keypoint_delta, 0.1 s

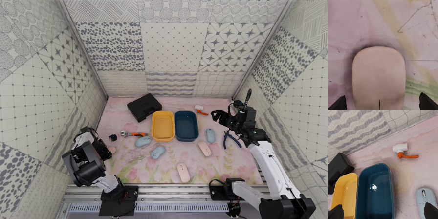R 320 610 450, -22 55 81, 88 47 -8, 93. L -369 850 327, 13 99 8, 70 -3 -72, 84. Camera 883, 1 78 63, 100 -1 0

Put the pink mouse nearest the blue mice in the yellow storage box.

L500510503499502502494496510
